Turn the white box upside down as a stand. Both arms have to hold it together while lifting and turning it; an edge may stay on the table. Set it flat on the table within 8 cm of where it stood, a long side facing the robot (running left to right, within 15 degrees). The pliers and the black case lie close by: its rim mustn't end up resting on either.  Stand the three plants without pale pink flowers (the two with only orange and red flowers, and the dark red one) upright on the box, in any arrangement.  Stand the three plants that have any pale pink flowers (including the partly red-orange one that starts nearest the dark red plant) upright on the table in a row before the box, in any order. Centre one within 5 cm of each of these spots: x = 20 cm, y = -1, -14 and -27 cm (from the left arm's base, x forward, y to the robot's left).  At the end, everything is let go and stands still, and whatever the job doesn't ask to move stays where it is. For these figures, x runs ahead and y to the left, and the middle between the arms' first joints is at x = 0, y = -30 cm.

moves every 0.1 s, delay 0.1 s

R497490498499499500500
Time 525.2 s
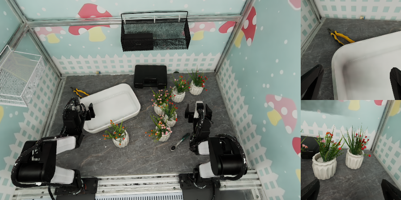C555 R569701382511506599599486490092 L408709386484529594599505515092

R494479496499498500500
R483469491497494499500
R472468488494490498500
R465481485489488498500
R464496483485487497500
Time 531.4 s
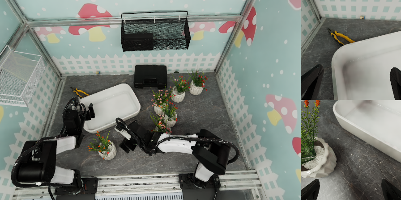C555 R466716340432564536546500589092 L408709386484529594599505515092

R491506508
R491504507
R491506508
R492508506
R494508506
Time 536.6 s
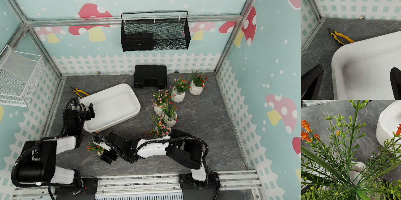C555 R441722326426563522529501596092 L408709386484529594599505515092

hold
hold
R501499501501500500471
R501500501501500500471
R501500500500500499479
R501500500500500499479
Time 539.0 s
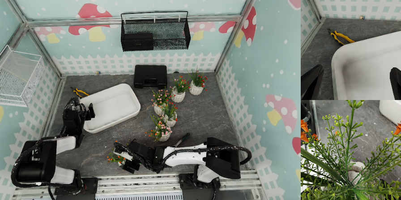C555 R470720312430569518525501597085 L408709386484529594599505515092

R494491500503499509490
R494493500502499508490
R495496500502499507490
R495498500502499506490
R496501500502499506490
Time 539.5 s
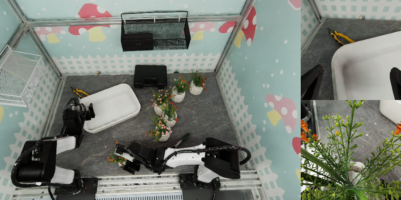C555 R470721312428567518525500597085 L408709386484529594599505515092

R496501500502499505490
R497499500501499505490
R498499499501499503490
R500499499501499503490
R500499499
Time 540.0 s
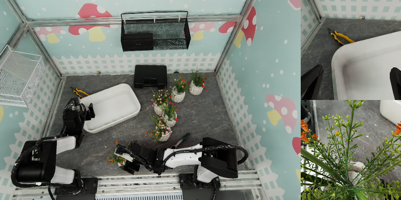C555 R468722312426565519525500597085 L408709386484529594599505515092

R500499499
R500498499
R500498499
R500498499
R500498499
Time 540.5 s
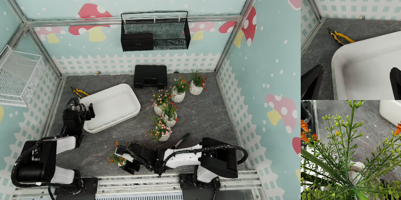C555 R468722312425564519525500597085 L408709386484529594599505515092

hold
hold
hold
hold
R500499499500500500514 L500500500500500500460
R500499499500500500508 L500500500500500500460
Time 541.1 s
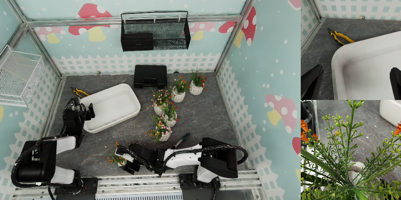C555 R468722312425563519525500597085 L408709386484529594599505515082

R500499499500500500507 L500500500500500500477
hold
R502504499
R502504499
R502504499
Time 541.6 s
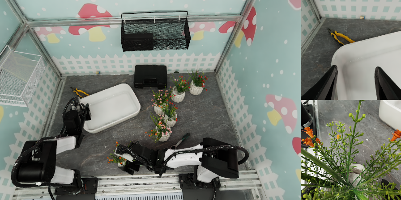C555 R468721312424562519524500597091 L408709386484529594599505515050

R502504499
R512493496 L513498499496505504500
R522482494498501498500 L525497498492510507500
R522480494 L526495498492510507500
R526483493497503498500 L530490499491512509500
R532493491496505494500 L533494497488514511500
R537495492494507493500 L540497495485517514500
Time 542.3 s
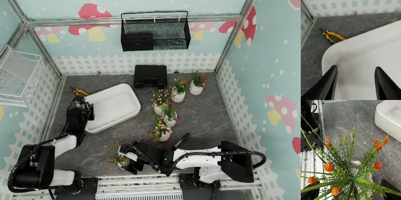C555 R473711310422559519524501597091 L416708386492537593599512504050

R539494496494510494500 L542499493484518515500
R537498502493513493500 L542502491482518515500
R536503505492514492500 L541505490482518515500
R532504511491515492500 L540506490481518515500
R529500516491515493500 L539509489481518516500
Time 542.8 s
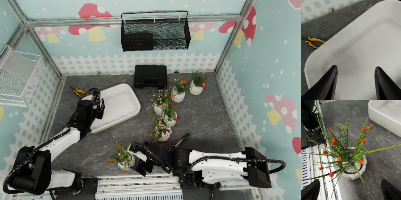C555 R486705309426563522533506594091 L436704386507553585593526476050

R523495522492516494500 L539514488480518516500
R518489525492516496500 L539517487480518516500
R512486527493514497500 L539516487480518516500
R510487529493513498500 L538515487480519516500
R506489529492512498500 L538515486481519516500
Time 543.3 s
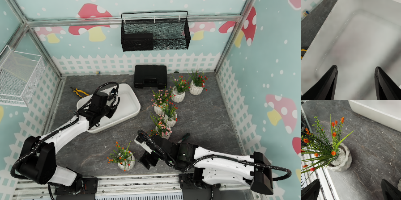C555 R493701319434569531550510586091 L453707385514571569580534450050

R503491528492510498500 L537515485481519516500
R501493517494507499500 L524514486485513512500
R499493514495505499500 L520514486486512511500
R499494512495504499500 L517513486486511510500
R497493514496504500500 L520511490487512510500
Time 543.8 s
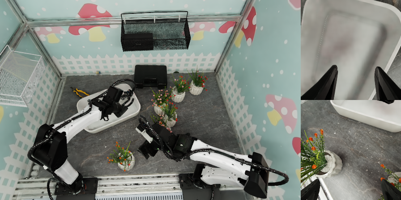C555 R493699327438572533558513580091 L464709384514582555566534433050

R498494512497504500500 L517508490490510507500
R499496507497503500500 L512509488491508506500
R499496506497502500500 L509508489491507506500
R499496506498502500500 L511507492492507506500
R499496506 L512507493493507505500
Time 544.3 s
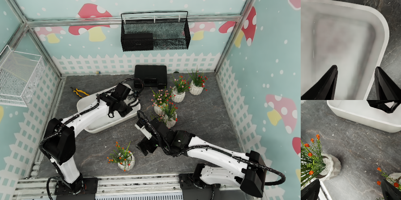C555 R493698330440573533560515578091 L471711383512588545556531423050

R499496505 L510507491493506505500
R499496506 L509507491493506504500
R499496506498502501500 L509506492493506504500
R498496506 L508506493493505504500
R498496505 L505505493495504503500
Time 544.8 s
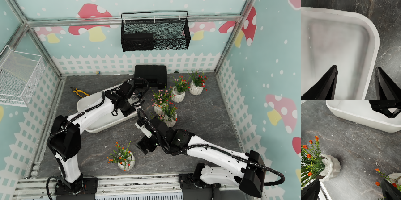C555 R493698331440573532561515578091 L475712382511591540550530419050

R498496504 L503505493495503502500
R499496504 L501504493496503502500
R499496504 L501504494496502502500
R499497503 L501503495497502501500
R499499501 L502503495497502501500
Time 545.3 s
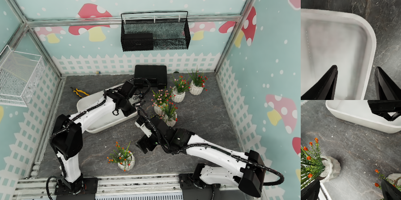C555 R492697332440573532561516578091 L475713382511592538549529418050

L501503495498502501500
L501502497
L501501498
hold
hold
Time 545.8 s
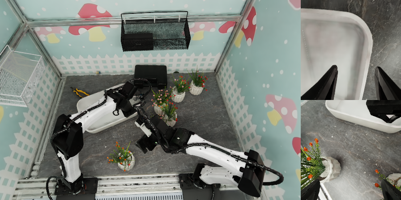C555 R492697332440573532561517577091 L476714380511593536547527416050

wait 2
L501506499498500501500
L503513498497500502500
L503524497495500503500
L502531495493500504500
L500523497495500503500
L500521498495499503500
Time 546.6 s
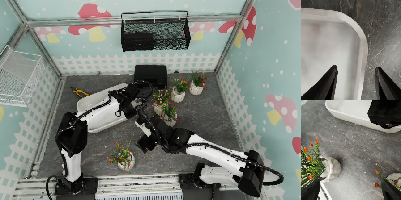C555 R492697332440573532561517577091 L477722379507595530545524414050

L500518499496499502500
L500519499496499502500
L499515498497499502500
L499512499
L500510500498499501500
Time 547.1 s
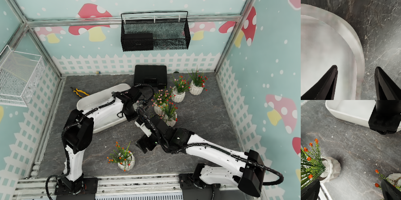C555 R492697332440573532561517577091 L477728379504596526544521413050

L500511500
L500513500498499501500
L500511500498499501500
L500510500
L500509500499499501500
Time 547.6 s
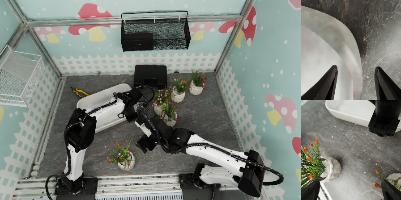C555 R492697332440573532561517577091 L477732379503597523544520412050

L500506501
L500504501
L500502501
hold
hold
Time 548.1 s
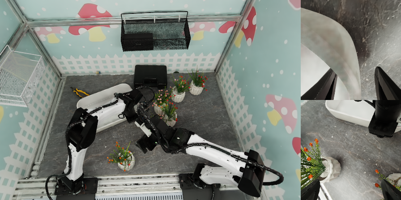C555 R492697332440573532561517577091 L476734379502598522544519412050

hold
R500500500500500500460 L500501501500499500460
R500500500500500500460 L500501501500499500460
R500500500500500500477 L500501500500499500469
L500500500500499500489
hold
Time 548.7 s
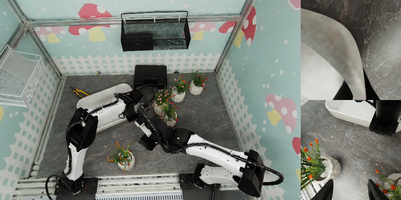C555 R492697332440573532561517577051 L477733379501597524544521413005

L500501498
L500501498
R499500502500502500500 L500501500498497499496
R498501503499503499500 L501501502498493499496
R496502504498505499500 L502501505498489499496
R496502506497507499500 L502501506498485499496
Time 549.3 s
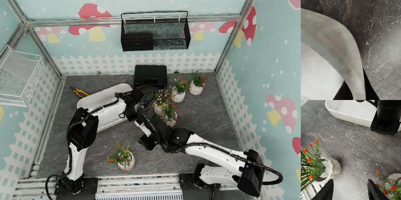C555 R491697332440574532563518576051 L477733381501597524546521414005

R495504508496510499500 L500501508498479499496
R493506509495512498500 L499501510498474499496
R492507510494514498500 L496501512498471499496
R493508511494514497500 L494501513498469499496
R494509512494515497500 L490501513498468499496
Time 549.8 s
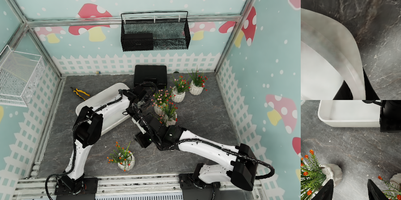C555 R488699335445576534570521568051 L479734386496597524563521425005

R494509513494515497500 L486501514498467499496
R493511513493515497500 L482501515498467499496
R492511514493515497500 L479502515498466499496
R491512514494515496500 L476502514498466500496
R491513515494515496500 L475502513498467500496
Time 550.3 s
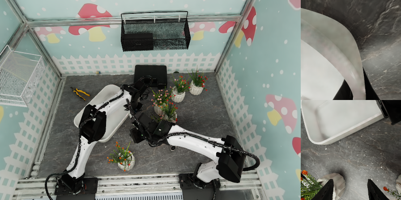C555 R482702341452580535581525554051 L476733392489597522585521451005

R490514516494515496500 L473502511498467500496
R489515518494515496500 L471502510498467500496
R488516520494515496500 L469503508498467500496
R487516521494515496500 L467503508498467500496
R488517522495511496500 L467503505498469500496
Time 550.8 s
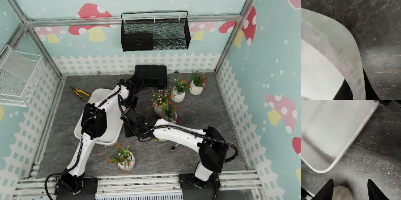C555 R473706348460584535589527537050 L466733398482597516597520487005

R489516520497507496500 L469503504499472500496
R493515518499505496500 L474503502499476500496
R495513515499503496500 L479503501499480500496
R497511513500503497500 L483502501499483500496
R498510511500502497500 L485502500499486500496
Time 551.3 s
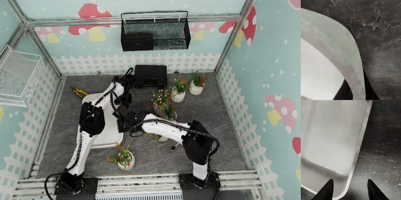C555 R467710354462586535591527532050 L458733400478597512597521511005

R499510509500502497500 L487502500499488500496
R498509509500502497500 L487502500499489500496
R498508509 L488502500499490500496
R499508509 L488502500499490500496
R501509508500501497500 L488502500499491500496
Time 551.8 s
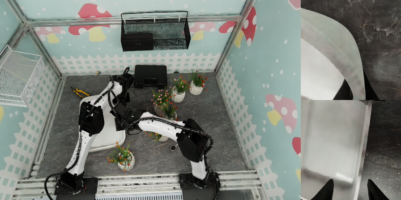C555 R464711357463586535591527532050 L455733400477597509596521521005

R503509506500501497500 L490502500499493500496
R504508504500501497500 L492502500499494500496
R504506503 L493502500499496500496
R504506502 L494502499499496500496
R504506503 L494502499499496500496
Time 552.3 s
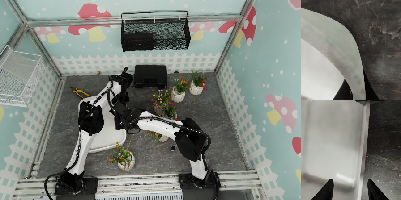C555 R463712358463586535591527531050 L454733400477597508595521524005

R504506503 L494502499499496500496
R504506502 L495502499499497500496
R503504502 L496502499
R502502501 L498502499
R502501501 L500502499
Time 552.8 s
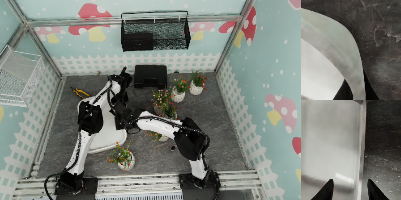C555 R464713359464586536592525530050 L453733400477597507594521528005

L500502499
L500502499
L500502499
L500502499
L500502499
L500502499
L500502499
L500502499
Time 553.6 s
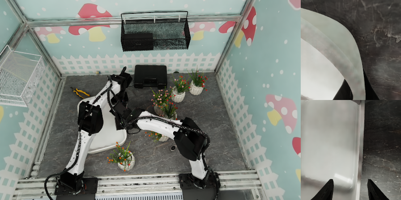C555 R464714359465587536592524530050 L453733400476597507594521528005

L500502499
R500513500498500498500
R500526500497500496500
R500524499497500496500
R500525499497500496500
R499521499498500498500
R499522499497500498500
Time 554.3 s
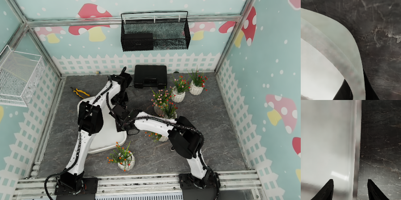C555 R465722359470590533593520530050 L453733400476597507594521528005

R499517500
R499515499498500499500
R498512499
R498512499499500500500
R498513499498500499500
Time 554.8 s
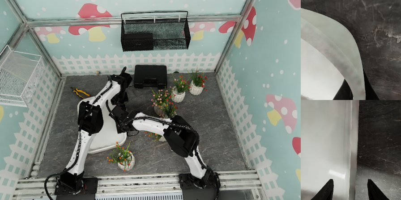C555 R465728359473591531594517529050 L453733400476597507594521528005

R499514498
R499512498
R498510499499500500500
R498507499
R498507498
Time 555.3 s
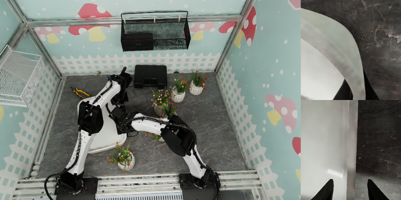C555 R465732359476592530594516529050 L453734400476597507594521528005

R498504498
R498503498
R498503498
R498503498
R499503498
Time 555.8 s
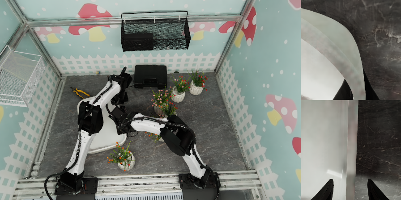C555 R465732359475592530594516529050 L453734400476597507594521527005

R500503498
R501504498
R502504497
R502504497
R501502498
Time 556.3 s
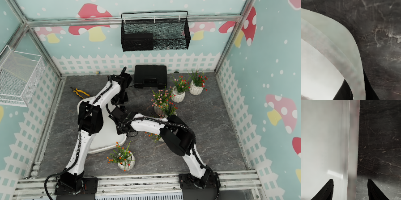C555 R465733359475592530594516529050 L453734400476597507594521527005

hold
hold
hold
R500500499499500500460
R500500499499500500460
R500500500499500500468
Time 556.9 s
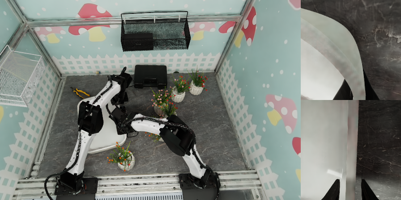C555 R465733359475592529594517529011 L453734400476597507594521527005

R501500500500500499489
R503500500500499498495
R504500501501498497500
R504500501501498497500
R507485504503493491496 L498486502502495493496
R511471509505489485496 L495471504504491487496
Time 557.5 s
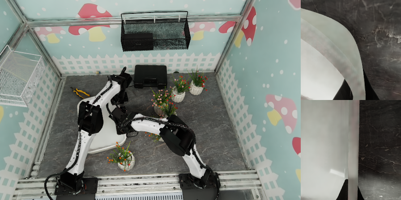C555 R464733359474592528595519527005 L452733400477597507594521528005

R514458513508484480495 L494459505506487482496
R519453515510482477496 L495452506508484479496
R521452517512482476496 L497450507510484479496
R521452519513482476496 L498449508512484480496
R521452520514482477496 L499448509514484480496
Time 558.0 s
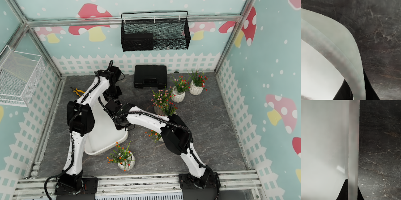C555 R467719363490594531589495545005 L448720402499599511589496546005

R520452521515483477496 L499448509515484481496
R519452522517483478496 L499447510516485482496
R517452524518484479496 L499447511518485482496
R516453525519484480496 L498447510519485483496
R514453527521484480496 L497446510520485484496
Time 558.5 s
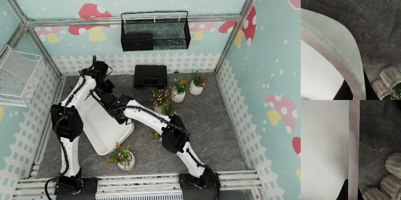C555 R471707369502591542575471560005 L445709403516596524575472560005

R513454527522485481496 L497447511521485485496
R511454528523485482496 L496446512522485486496
R509454529524485483496 L495446512524485486496
R509453529525485483496 L494445512525485486496
R511451528526485482496 L496444512526485486496
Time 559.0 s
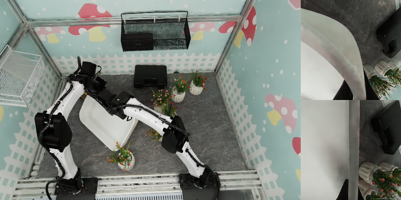C555 R473696377507579560551445566005 L440698404526584547551447567005

R511451527527486483496 L498444512527485487496
R509453527528486484496 L497445511528485488496
R506454527529485485496 L494446511529484488496
R503455527530485486495 L492447510530483490496
R500456527530485487495 L490448509531483491496
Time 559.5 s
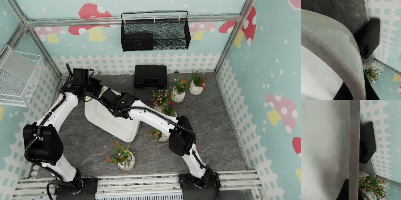C555 R475689383506563577531425559005 L438690405529568567531427561005

R497457526530485488495 L487449508531482492496
R496458525530485489495 L486450507532481493496
R494458523530485490495 L486450505532481494496
R493458521531485491495 L485450503532480495496
R492458518531485492495 L485450501532480496496
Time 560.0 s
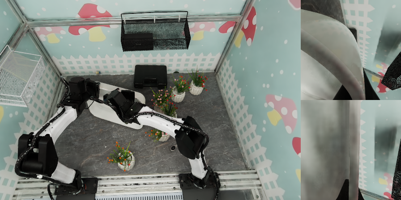C555 R475684391496539592511409540005 L434685406522544587511410543005

R491458516531485493495 L485450499533480496496
R489461513531484493495 L484454496533479497496
R488463510531484494495 L484456493532479497496
R486467508531483495495 L483460490532478498496
R484470507532483496495 L482463489532478499496
